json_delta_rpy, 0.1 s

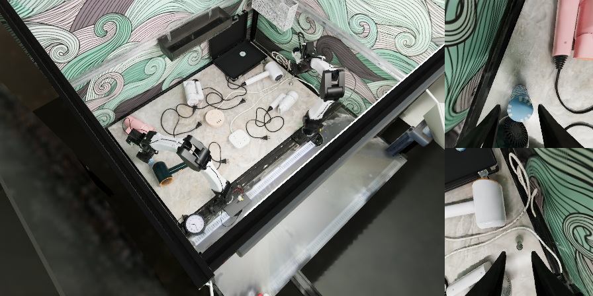R 304 -484 120, 45 -17 -88, -36 -93 -1, 39. L 418 484 77, 30 14 -95, 40 -92 -1, 56. Camera -303 601 1401, 34 -30 -89, -64 -77 1

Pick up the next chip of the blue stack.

{"right": {"position": {"x": 0.5, "y": 0.4, "z": -0.3}, "rotation": {"roll": 0.1, "pitch": -0.1, "yaw": 0.1}, "grip": 0.44}, "left": {"grip": 0.61}}
